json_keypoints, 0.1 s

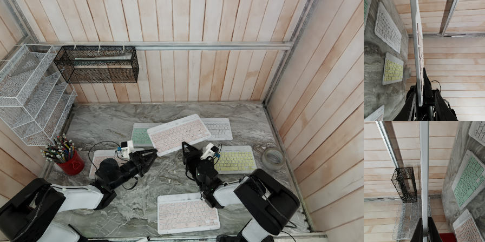R 345 -83 179, 92 38 -4, -5 2 -100, 5. L 301 37 192, 62 -78 -2, 0 -3 100, 26. Camera -119 -60 908, 63 -2 -78, -2 -100 0
{"right": {"points": [234.3, -128.1, 183.1, 345.9, -82.9, 191.1, 344.7, -82.4, 166.2]}, "left": {"points": [226.7, 131.4, 194.4, 301.3, 36.7, 214.7, 301.3, 38.1, 168.4]}}

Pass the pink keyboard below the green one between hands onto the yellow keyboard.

{"right": {"points": [232.1, -133.7, 189.9, 344.1, -89.8, 194.9, 343.7, -91.2, 174.9]}, "left": {"points": [223.6, 175.2, 196.9, 298.1, 78.0, 216.2, 295.6, 83.7, 154.2]}}
